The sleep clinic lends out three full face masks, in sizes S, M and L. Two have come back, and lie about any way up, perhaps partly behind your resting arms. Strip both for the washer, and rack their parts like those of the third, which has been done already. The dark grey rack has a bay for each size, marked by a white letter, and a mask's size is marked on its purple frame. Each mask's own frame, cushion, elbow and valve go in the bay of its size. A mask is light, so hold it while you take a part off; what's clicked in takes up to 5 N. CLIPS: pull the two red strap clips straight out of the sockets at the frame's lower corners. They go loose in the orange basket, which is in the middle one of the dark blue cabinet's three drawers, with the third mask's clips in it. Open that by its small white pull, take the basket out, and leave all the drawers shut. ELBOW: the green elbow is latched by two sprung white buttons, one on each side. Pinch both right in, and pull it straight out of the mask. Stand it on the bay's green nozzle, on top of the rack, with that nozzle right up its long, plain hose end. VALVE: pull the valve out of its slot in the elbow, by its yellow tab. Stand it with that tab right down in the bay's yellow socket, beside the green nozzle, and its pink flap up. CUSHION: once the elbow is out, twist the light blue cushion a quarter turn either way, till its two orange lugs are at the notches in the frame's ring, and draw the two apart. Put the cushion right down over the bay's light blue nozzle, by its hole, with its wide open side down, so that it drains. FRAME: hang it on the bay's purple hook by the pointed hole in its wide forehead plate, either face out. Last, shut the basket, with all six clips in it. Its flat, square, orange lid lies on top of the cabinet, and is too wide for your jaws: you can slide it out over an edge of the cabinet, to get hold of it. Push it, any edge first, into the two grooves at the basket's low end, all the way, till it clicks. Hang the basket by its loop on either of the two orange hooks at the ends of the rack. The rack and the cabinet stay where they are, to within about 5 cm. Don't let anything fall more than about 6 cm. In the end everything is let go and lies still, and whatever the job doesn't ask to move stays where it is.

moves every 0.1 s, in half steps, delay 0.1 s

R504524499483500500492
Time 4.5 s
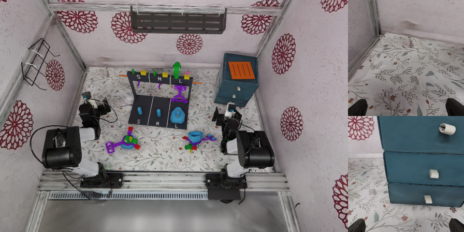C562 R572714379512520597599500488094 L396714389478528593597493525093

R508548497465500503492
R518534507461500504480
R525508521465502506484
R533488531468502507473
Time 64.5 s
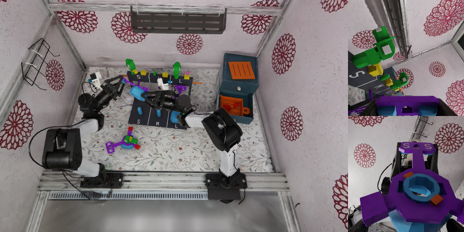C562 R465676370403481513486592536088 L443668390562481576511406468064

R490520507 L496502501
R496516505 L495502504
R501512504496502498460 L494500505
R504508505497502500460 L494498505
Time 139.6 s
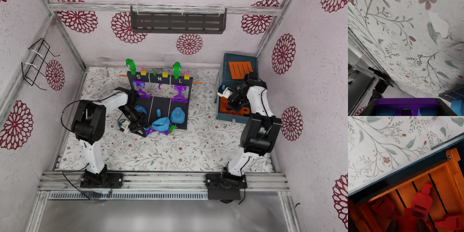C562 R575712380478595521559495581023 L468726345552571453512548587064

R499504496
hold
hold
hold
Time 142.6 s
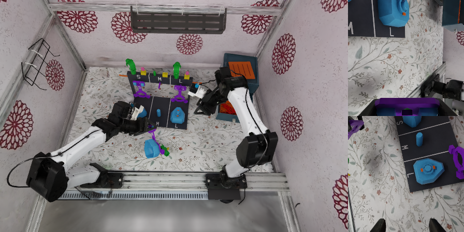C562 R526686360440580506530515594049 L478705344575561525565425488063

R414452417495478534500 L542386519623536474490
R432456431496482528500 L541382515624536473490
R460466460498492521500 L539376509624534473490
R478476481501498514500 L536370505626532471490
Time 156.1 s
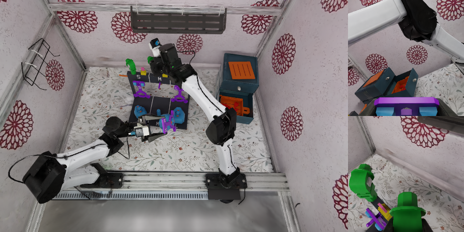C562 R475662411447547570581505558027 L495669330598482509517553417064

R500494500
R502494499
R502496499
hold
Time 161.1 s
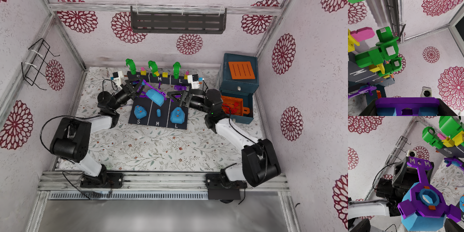C562 R498666367406499535517586549084 L466669390573479564500405468063

R491522482485498526500 L497496502
R478550484477498527500 L497498502
R467574492472498519509
R460590500467498512509
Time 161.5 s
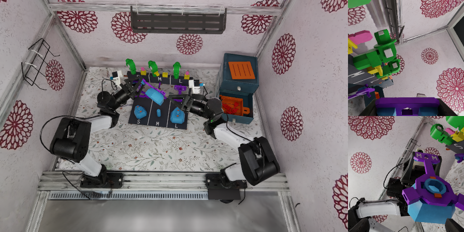C562 R497669363406489533505590544087 L466669390573478565499405468063

R475560506478500507505
R488532507488502504500
R497514510496504501500
R499518508
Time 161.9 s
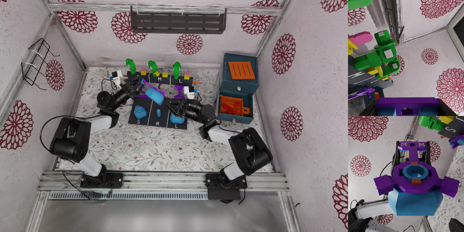C562 R493676363406488533500594535093 L466669390573478565499405468063

R496524508495502496500
R495526506492500496500
R495526506492500496500
R496524505494500495500
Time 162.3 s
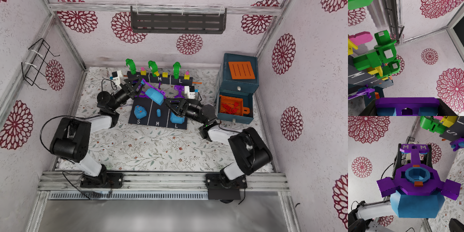C562 R493676363407487534500594535093 L466669390573478565499405468063

R497516502
R498510501
R498508501
R500508500
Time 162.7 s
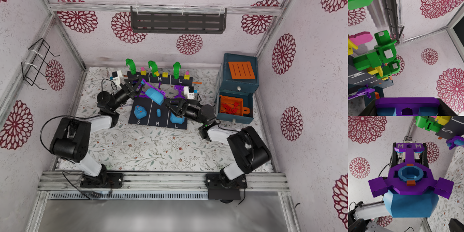C562 R493677363407489534501594533093 L466669390573478565499405468063

R500506500
hold
hold
hold
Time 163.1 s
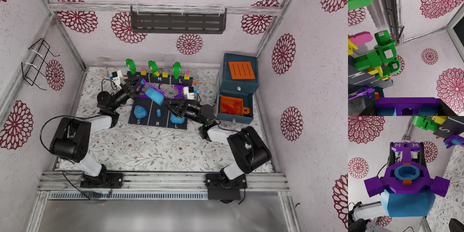C562 R493678364407490535502595532093 L466669390573478565499405468063

hold
R480496510501502502500
R458492521502504503500 L502500499
R441488524504502505500
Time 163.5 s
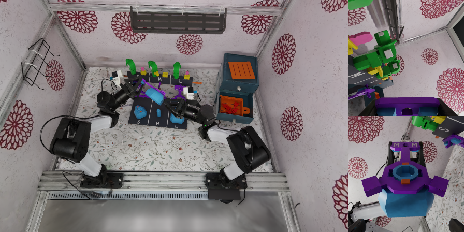C562 R491680364407491535502595532093 L466669390573478565499405468064

R435472526508500507500
R460466520508502507500
R481470514508502507500
R496480511504502505500 L505500496
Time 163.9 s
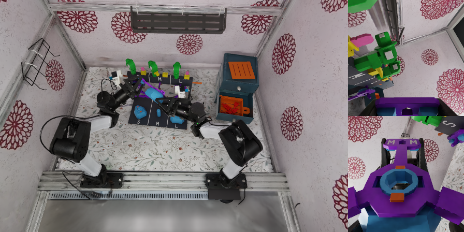C562 R483680366406490533501595532093 L465669391572478566500405468064

R498482511504502505500 L503500498
R499478508505502504500
R499476508505502504500
R499478506505502504500
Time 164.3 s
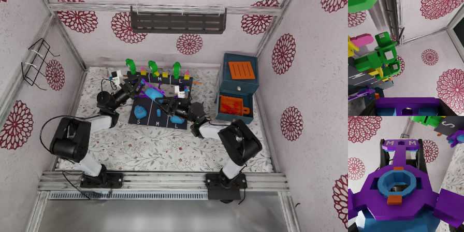C562 R482680366407490534501595532093 L465669391572478566500405468064

R501484504
R501492502501500502460
R500494500501500502460
R499494498501500502460
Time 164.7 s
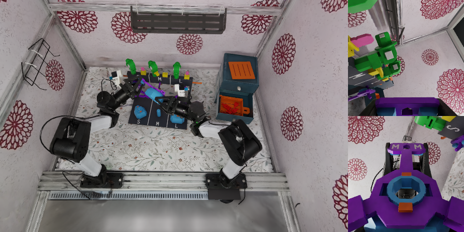C562 R482678367407488534501594533075 L465669391572478566500405468063

R499498498500500500460
R502498499500500500460
R502498499500500500460
R501518504488504487490 L503500498509494518490
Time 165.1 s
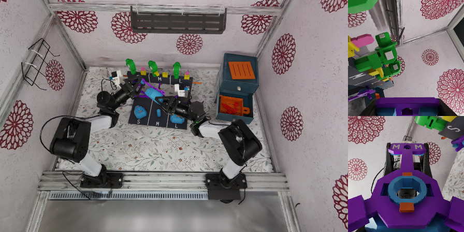C562 R482678367407488534500594533074 L465669391572478566500405468063

R500540507475510473490 L505500496516488535490
R504536505471512467490 L506488491525484544490
R506526501473514463490 L505474484530482547490
R509522498474514462490 L508470481533482548490
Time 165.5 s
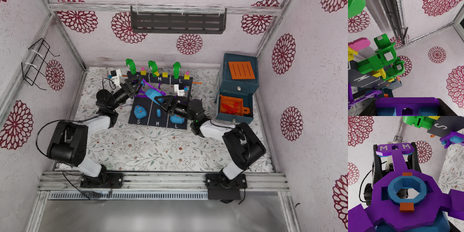C562 R482679367407499538509596525074 L465667390571482568513408462063

R509524498473514463490 L508472481531482549490
R510528497473514463490 L511476482530482547490
R512530496471514461490 L511478482530482547490
R512524496473514463490 L513480480530480547490
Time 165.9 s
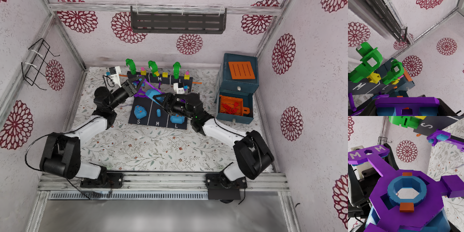C562 R482678367411517542525596514074 L467661387570486570534420450063

R512516496474514465490 L512476479533480548490
R506500495481512472490 L513476478533480548490
R501484494489510478490 L513478478533480548490
R502488496494506485490 L518480477533480548490
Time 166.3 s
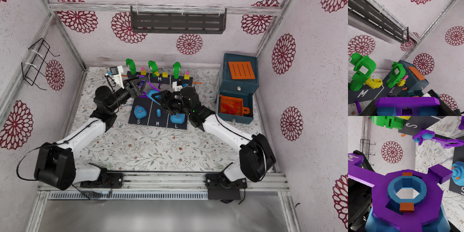C562 R481677367417533544538592503074 L470656383567488574553438442063

R504492495497502492490 L518484477532480546490
R504498495 L523488473527484540490
R502498493 L527486470525490534490
R501494494 L518486477518494524490
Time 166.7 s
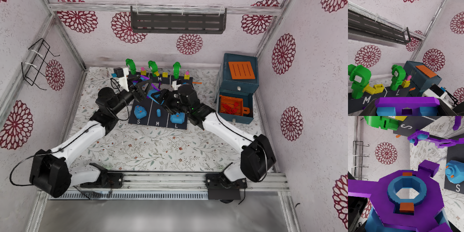C562 R482677367419539544543590499074 L474653379563490577567458439063

R500490497 L511486484511496514490
R500490497 L504488489508500507490
R500490497 L503490490506500505490
R500490497 L503490490505502504490
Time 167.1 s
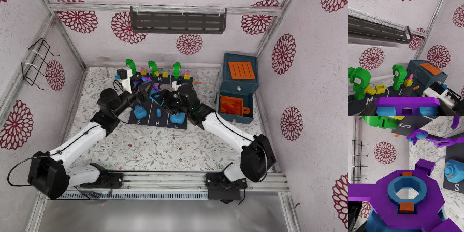C562 R482677367419539544543590499074 L475653378562491578571465439063

R500490497 L503490490505502504490
R502492499 L502492493
L502498496
hold
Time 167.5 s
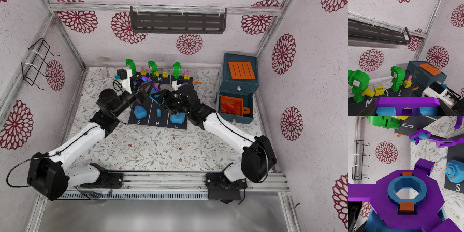C562 R482676367419538544543590500074 L476651377563490577571467438064

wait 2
R495504494497498500490 L500496500500500500490
R492508486497494500490 L498492501503498498490
R491510484494494499490 L498488501
R491512484494494499490 L497486502505498496490
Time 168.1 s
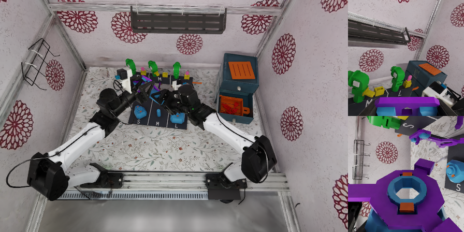C562 R482676367419538544543590500074 L476651376563490577571468438064

R488512481494494499490 L497486502505498496490
R487514480494494499490 L497486502
R485514476494494499490 L497486502
R484516475494494499490 L497488502
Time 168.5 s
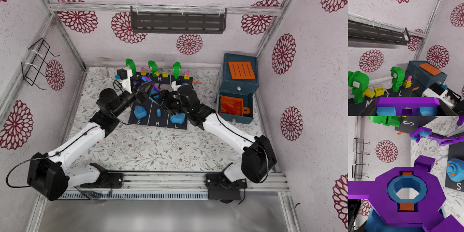C562 R481676366419539543543590500074 L476651376563490577572469438064

R487516480494496499490 L497488502
R496516488 L497488502
R501516494 L498490501
R501516494 L498490501
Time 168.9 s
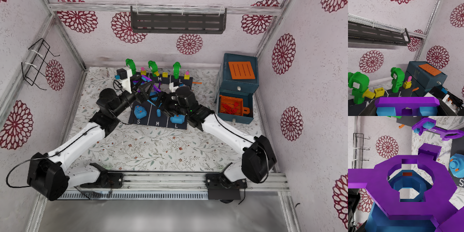C562 R479676363417539541543590501074 L476650376563489577571469437064

R501516494 L498494501
R501516494
R501514494
R499510496
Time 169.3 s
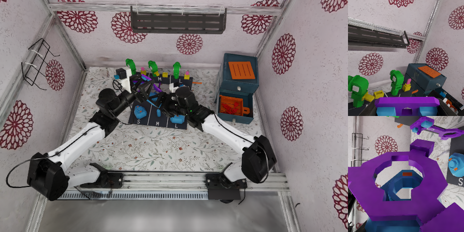C562 R479677363418539541543590500074 L476649376563487577571469437064

R499504498
hold
hold
hold
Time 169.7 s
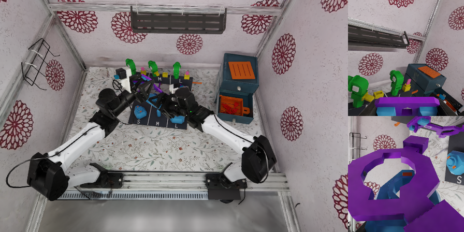C562 R479678363418540540543590499074 L476649376562487577571469437064

R521500485498500497490 L492506509498492504490
R541500467495498494490 L484510515499486506490
R570484460501506492490 L480538530492470513490
R589470462510514490490 L478566541487460522490
R588496487522526479490 L490604550481448534490
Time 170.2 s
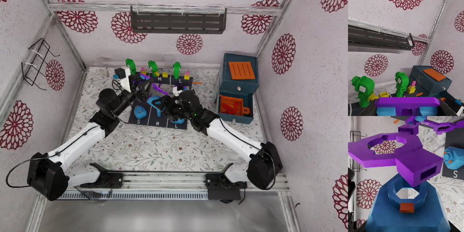C562 R485675357418540541544590499074 L474649378557487581576469443064

R582532516529538466490 L495634561477440542490
R562596546528546444490 L513650555476442545490
R549638563528552430490 L517650547481444544490
R548646561530550420490 L515652534484454542490
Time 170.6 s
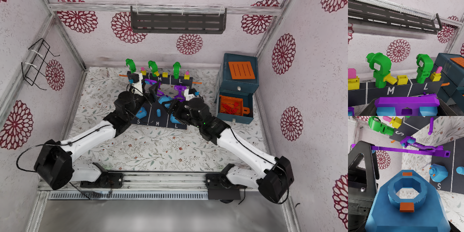C562 R495677357431542559555584504074 L478668385538505593591478464064

R556638563534552418490 L511650524487462540490
R561614549536546421490 L500618530491472532490
R562596536537540425490 L495592534493480525490
R553576521530530436490 L489550543498486514490
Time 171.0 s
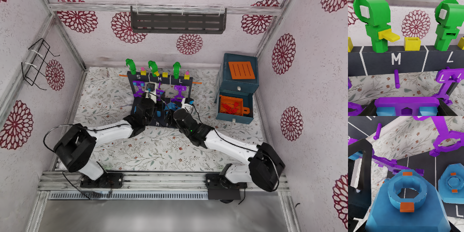C562 R500700361463555575583556499074 L483691389521519596598493480063

R545566514522522446490 L490518550502488509490
R534536512515516464490 L488502541504492505490
R525518514512512476490 L483504528502494506490
R518508511508510484490 L484516512499496508490
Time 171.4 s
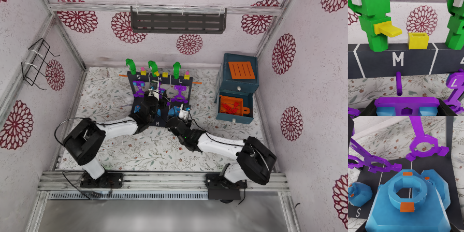C562 R504709362481554582593537497074 L483693394517518597599494484063

R514510509505506486490 L488522507497496510490
R512514506500506487490 L488522507496496508490
R512516506500504487490 L488522507496496508490
R511514504500504490490 L489520506498498507490
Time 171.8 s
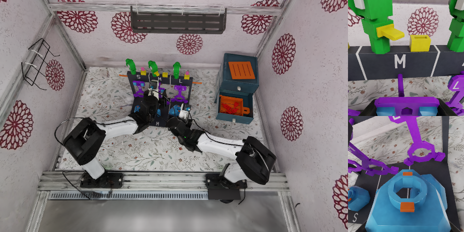C562 R505708363484552584594535496074 L483693395516518597599495484063

R507508502500502493490 L491516504498498507490
R506504501 L494510502
R503502500 L497508500
L499506498
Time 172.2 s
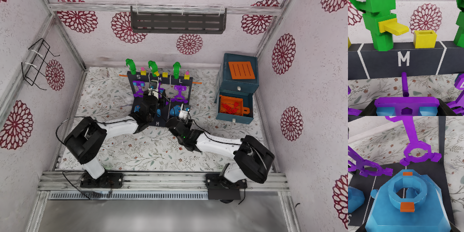C562 R506709363487552584595532495074 L482694395515519597599498485063

L499506498
L499506498
L499506498
L499506498
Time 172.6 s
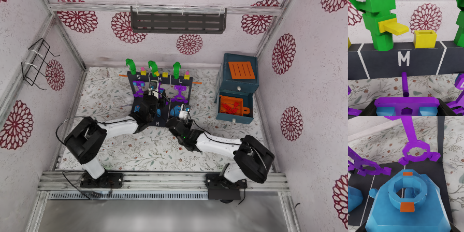C562 R506710363487553584595531495074 L482694395515519597599498485063

L499506498
L499506498
L499504498
L499504498
L499504498
L500506507
L504504515498498501490
L505502524
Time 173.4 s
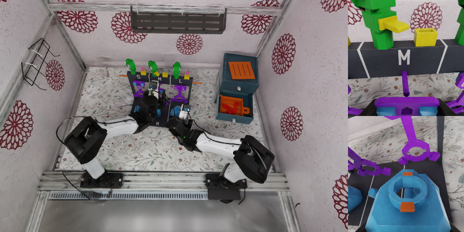C562 R506710363487553584595531495074 L482695396514520597599498486063

L507490527
L510480530
L510476530505502496490
L513482528505504496490
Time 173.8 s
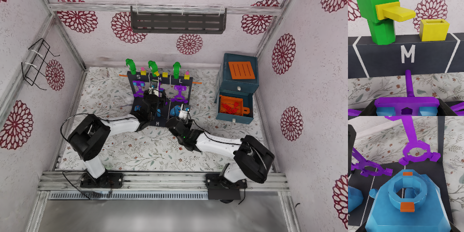C562 R506710363487553584595531495074 L481698398512522597599500487063

L513484535505504496490
L511484539
L511488542
L509490533
